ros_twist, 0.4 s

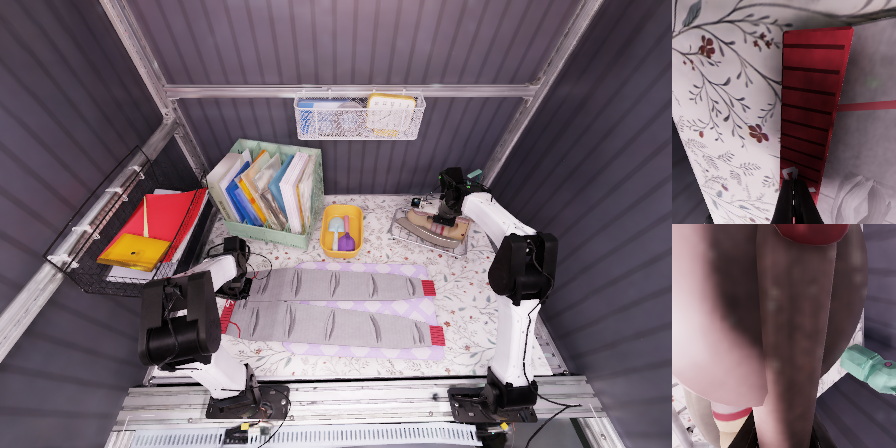R 550 -295 110, 45 -19 -87, 82 -32 48, 24. L 277 426 28, 2 39 -92, -4 -92 -39, 0. Camera -44 80 798, 63 1 -78, 1 -100 0

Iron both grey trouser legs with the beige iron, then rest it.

right_twist: {linear: {x: -0.021, y: 0.013, z: 0.137}, angular: {x: 0.02, y: -0.17, z: 0.03}}
right_gripper: {position: 0.000}
left_twist: {linear: {x: 0.000, y: 0.000, z: 0.000}, angular: {x: 0.00, y: 0.00, z: 0.00}}
left_gripper: {position: 0.000}
